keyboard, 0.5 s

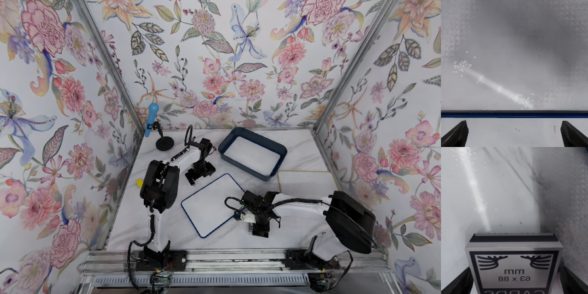R 165 872 266, 0 100 2, 14 -2 99, 85. L -103 835 479, 0 100 0, 81 0 59, 94. Camera 886, -1 77 64, 100 1 0

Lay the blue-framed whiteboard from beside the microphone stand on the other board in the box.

R> r32
